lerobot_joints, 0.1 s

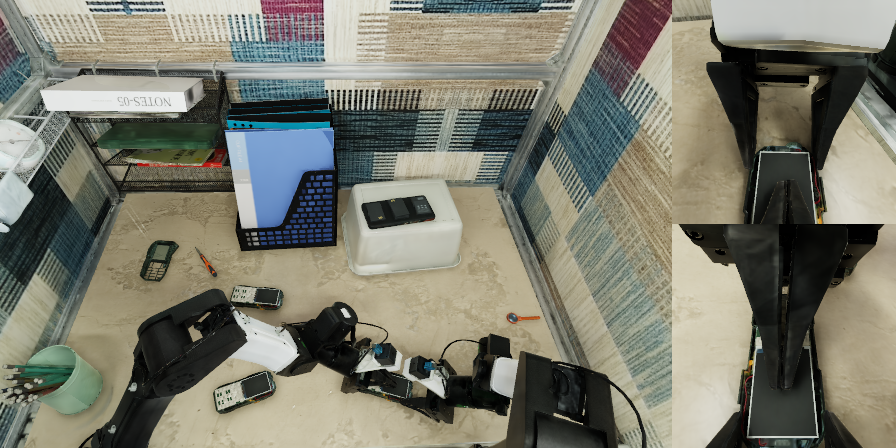R joints -14 87 21 -26 -55 -92, 183 -208 20, 17 80 -58, 98 -22 -1, 53. L joints -56 125 62 27 41 24, 190 -169 32, -21 -87 -44, -98 21 4, 0. Camera -101 -67 879, 64 3 -77, 6 -100 1
{"right_j1.pos": -13.6, "right_j2.pos": 86.5, "right_j3.pos": 21.0, "right_j4.pos": -25.9, "right_j5.pos": -54.8, "right_j6.pos": -92.2, "right_grip.pos": 59, "left_j1.pos": -55.7, "left_j2.pos": 124.7, "left_j3.pos": 62.0, "left_j4.pos": 26.6, "left_j5.pos": 41.4, "left_j6.pos": 24.4, "left_grip.pos": 0}

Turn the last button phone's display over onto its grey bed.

{"right_j1.pos": -13.6, "right_j2.pos": 86.5, "right_j3.pos": 21.0, "right_j4.pos": -25.9, "right_j5.pos": -54.8, "right_j6.pos": -92.2, "right_grip.pos": 49, "left_j1.pos": -56.5, "left_j2.pos": 126.8, "left_j3.pos": 63.2, "left_j4.pos": 29.1, "left_j5.pos": 39.5, "left_j6.pos": 24.2, "left_grip.pos": 0}
